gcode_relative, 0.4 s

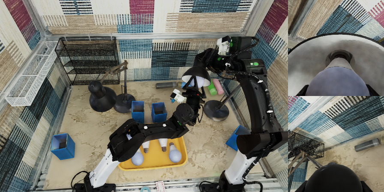R 461 -195 419, 76 46 -46, 5 -75 -66, 59. L 372 -165 366, 88 -26 39, -15 63 76, 64. Camera -163 71 886, 65 0 -76, 1 -100 0

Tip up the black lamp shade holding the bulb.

T1 G91 G1 X0.4 Y-1.1 Z0.1 A0.0 B0.0 C0.0 S39.7
T2 G91 G1 X1.2 Y-0.5 Z0.5 A0.3 B-0.1 C0.1 S58.3
